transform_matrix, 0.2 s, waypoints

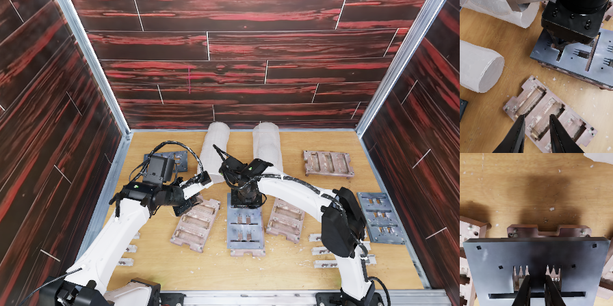R 294 12 101, 15 6 -99, -1 -100 -6, 12. L 271 164 190, 35 -53 -77, -90 -42 -13, 23. Camera -111 57 890, 63 0 -78, 0 -100 -1
right matrix: 0.989 -0.006 0.147 0.294 -0.015 -0.998 0.057 0.012 0.147 -0.058 -0.987 0.101; gripper: 0.012
left matrix: 0.254 -0.901 0.352 0.271 -0.738 -0.416 -0.531 0.164 0.625 -0.125 -0.771 0.190; gripper: 0.023

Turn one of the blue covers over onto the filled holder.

right matrix: 0.991 -0.026 0.130 0.291 -0.023 -1.000 -0.021 0.000 0.130 0.018 -0.991 0.080; gripper: 0.000
left matrix: -0.028 -0.992 0.122 0.258 -0.923 -0.021 -0.384 0.212 0.383 -0.123 -0.915 0.149; gripper: 0.022
